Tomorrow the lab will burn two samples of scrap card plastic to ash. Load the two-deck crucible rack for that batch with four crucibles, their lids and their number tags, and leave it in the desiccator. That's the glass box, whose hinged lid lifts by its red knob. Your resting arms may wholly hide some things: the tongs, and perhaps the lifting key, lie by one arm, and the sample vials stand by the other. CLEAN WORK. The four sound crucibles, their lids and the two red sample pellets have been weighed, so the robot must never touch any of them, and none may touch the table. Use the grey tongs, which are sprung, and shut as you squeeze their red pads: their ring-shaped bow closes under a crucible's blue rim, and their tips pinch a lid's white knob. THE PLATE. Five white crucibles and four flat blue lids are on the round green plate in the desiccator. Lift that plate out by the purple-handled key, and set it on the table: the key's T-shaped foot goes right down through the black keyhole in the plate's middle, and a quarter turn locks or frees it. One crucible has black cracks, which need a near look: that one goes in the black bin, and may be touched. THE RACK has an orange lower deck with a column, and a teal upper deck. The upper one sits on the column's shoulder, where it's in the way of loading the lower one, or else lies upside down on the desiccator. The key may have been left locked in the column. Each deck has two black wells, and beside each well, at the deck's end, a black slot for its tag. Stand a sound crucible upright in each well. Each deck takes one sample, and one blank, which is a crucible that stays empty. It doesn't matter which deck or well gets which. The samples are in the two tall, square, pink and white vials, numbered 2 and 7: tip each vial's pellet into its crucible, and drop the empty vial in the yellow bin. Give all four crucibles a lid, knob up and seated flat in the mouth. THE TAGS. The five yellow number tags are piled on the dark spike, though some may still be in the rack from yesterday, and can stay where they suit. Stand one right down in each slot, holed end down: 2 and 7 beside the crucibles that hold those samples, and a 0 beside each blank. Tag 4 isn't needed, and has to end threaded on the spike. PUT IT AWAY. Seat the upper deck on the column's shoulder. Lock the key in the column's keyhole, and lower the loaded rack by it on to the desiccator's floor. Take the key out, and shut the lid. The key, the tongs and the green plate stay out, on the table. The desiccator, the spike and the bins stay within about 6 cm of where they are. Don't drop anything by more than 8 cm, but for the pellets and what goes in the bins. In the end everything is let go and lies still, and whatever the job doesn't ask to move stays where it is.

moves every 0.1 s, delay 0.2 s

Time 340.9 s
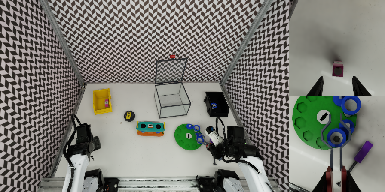C551 R588702321482590540591499542025 L427703329481587545593501537048

hold
R500501499499500500494
R500500500499500500494
R500500500500500500495
hold
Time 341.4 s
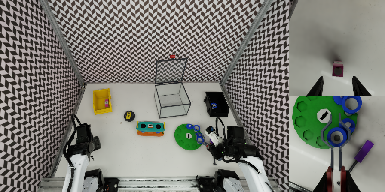C551 R588702321482590540591500542023 L427703329481587545593501537048

hold
hold
R500499501500500500508
R500499501500500500508
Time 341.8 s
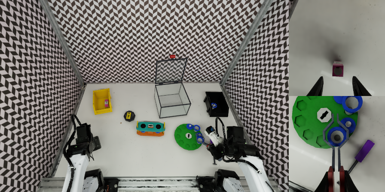C551 R588702321482590539591500542021 L427703329481587545593501537048

R500499500500500500505
hold
hold
hold
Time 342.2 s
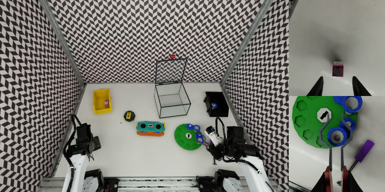C551 R588702321482590539591500542028 L427703329481587545593501537048

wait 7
R501502500
R502504499
R503507498500501499500
R503507498
R502507498
R502506499
R502505499
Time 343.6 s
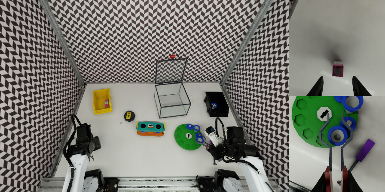C551 R588703320482590539590500543028 L427703329481587545593501537048

R502505499
R502505499
R501504500
R501502501
hold
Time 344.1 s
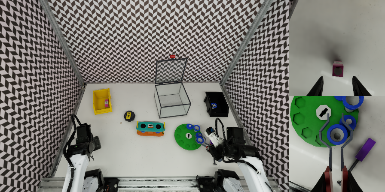C551 R589704320482591538591500542028 L427703329481587545593501537048

hold
hold
hold
R500504499
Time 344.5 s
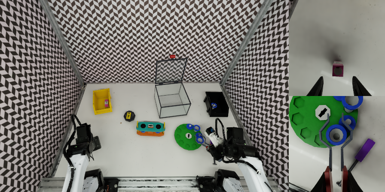C551 R589704320482590539591499542028 L427703329481587545593501537048

R501507499
R501506499499500500500
R500502501
R500499502
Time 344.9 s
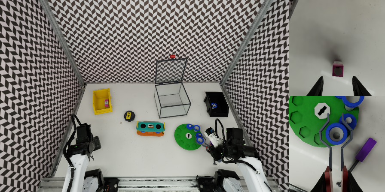C551 R589705320483591538591500542028 L427703329481587545593501537048

hold
hold
hold
R500502500
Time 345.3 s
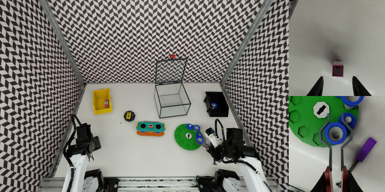C551 R589706320483591538591499542028 L427703329481587545593501537048

R500505501
R500507501
R499509500
R499506500
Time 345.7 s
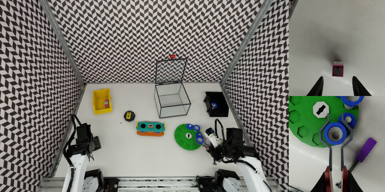C551 R589706320483591538591499542028 L427703329481587545593501537048

R499503501
hold
hold
hold
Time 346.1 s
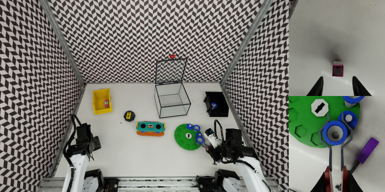C551 R589708320483591538591499542028 L427703329481587545593501537048

R500502499
R500502499
hold
hold
hold
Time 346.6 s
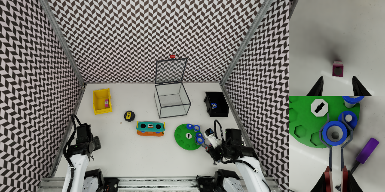C551 R589708320483591538591499542028 L427703329481587545593501537048

hold
R499500499500500501488
R499500500500500501488
R499500500500500500493
hold
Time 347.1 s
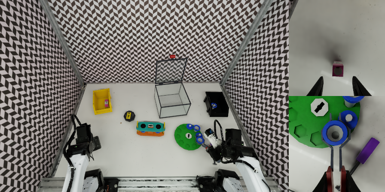C551 R589708320483591538591499542021 L427703329481587545593501537048

hold
hold
R500488500
R500478500
R496454501500502500500
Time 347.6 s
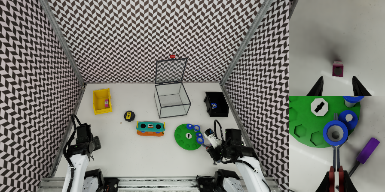C551 R589709320483591538591500542018 L427703329481587545593501537048

R492435503501504500500
R480429504500506500500
R472435500497509500500
R462448499494512500500
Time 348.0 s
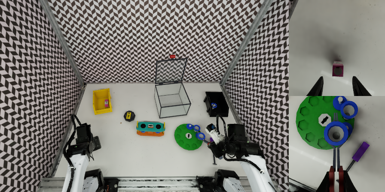C551 R587694323482589541591498542018 L427703329481587545593501537048

R460454501494518499500
R464465505496520498500
R470473509499522498500
R474479511501522498500
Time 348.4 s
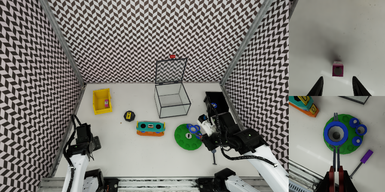C551 R570677323480591537589502545018 L427703329481587545593501537048

R484482509503518498500
R480482511505516499500
R476483512505514499500
R466483513504512499500
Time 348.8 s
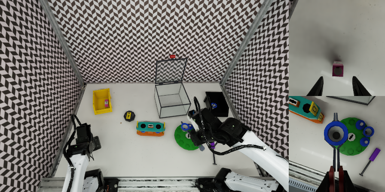C551 R559673325487593535595501533018 L427703329481587545593501537048

R474485513504511500500
R475487513505511500500
R472488512505511499500
R463487513505510499500
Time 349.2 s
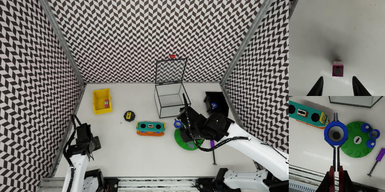C551 R549671327490593536597501525018 L427703329481587545593501537048

R471490512505509499500
R473492512505509499500
R472492512505510499500
R462492514506509499500
